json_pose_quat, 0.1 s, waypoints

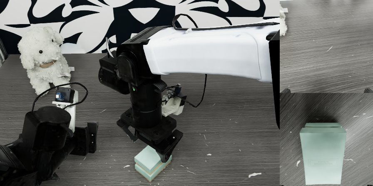R 222 -20 95, -2 -4 -100, -66 -75 5, 87. L 292 154 91, 90 -12 -42, -14 -99 -1, 76. Camera -138 -25 570, 75 5 -66, 3 -100 -4
{"right": {"position": [0.222, -0.020, 0.095], "rotation": [0.024, 0.936, -0.352, -0.003], "gripper": 0.087}, "left": {"position": [0.292, 0.154, 0.091], "rotation": [0.034, 0.840, -0.062, 0.537], "gripper": 0.076}}

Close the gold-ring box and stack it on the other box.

{"right": {"position": [0.221, -0.017, 0.107], "rotation": [0.009, 0.933, -0.358, 0.001], "gripper": 0.088}, "left": {"position": [0.292, 0.153, 0.091], "rotation": [0.032, 0.841, -0.063, 0.536]}}
